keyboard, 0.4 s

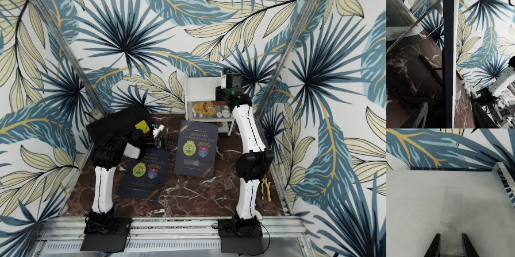R 161 533 690, -10 47 88, 99 -1 12, 27. L -105 782 525, 100 -1 5, 2 -80 -59, 54. Camera 895, 2 78 63, 100 -3 0

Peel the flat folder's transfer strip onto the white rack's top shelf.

R> d1 z23 L> d5 r1 w1
